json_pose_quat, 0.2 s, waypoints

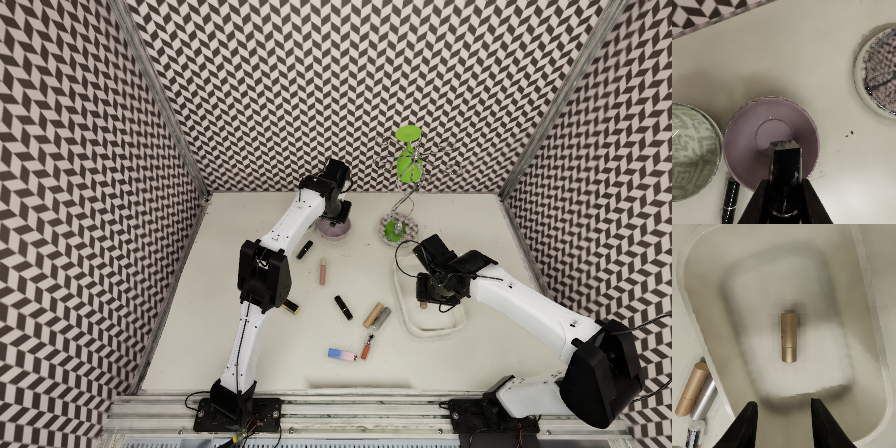R 263 -176 113, 29 -2 -96, -15 -99 -2, 40. L 517 72 137, 43 -16 -89, -36 -93 -1, 19. Camera -115 70 877, 63 0 -78, 0 -100 0
{"right": {"position": [0.263, -0.176, 0.113], "rotation": [0.000, -0.987, 0.074, -0.145], "gripper": 0.040}, "left": {"position": [0.517, 0.072, 0.137], "rotation": [0.039, 0.955, -0.179, 0.235], "gripper": 0.019}}

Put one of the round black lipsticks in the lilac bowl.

{"right": {"position": [0.268, -0.165, 0.121], "rotation": [0.042, -0.986, 0.080, -0.138]}, "left": {"position": [0.532, 0.076, 0.114], "rotation": [0.046, 0.951, -0.190, 0.239], "gripper": 0.000}}
